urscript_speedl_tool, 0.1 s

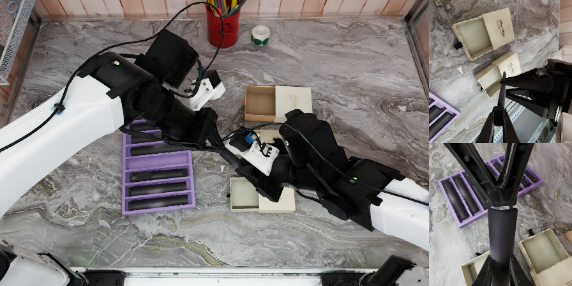R 51 578 201, -66 68 32, 43 0 90, 20. L -4 525 226, 60 79 -10, 73 -60 -33, 11. Camera 693, -1 92 40, 100 1 0

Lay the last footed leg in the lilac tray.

speedl(in_tool([0.008, -0.002, 0.000, -0.02, 0.05, 0.00]), a=5) # right
rq_move(255) # right
speedl(in_tool([0.001, -0.001, 0.005, 0.00, 0.00, 0.00]), a=5) # left
rq_move(255) # left
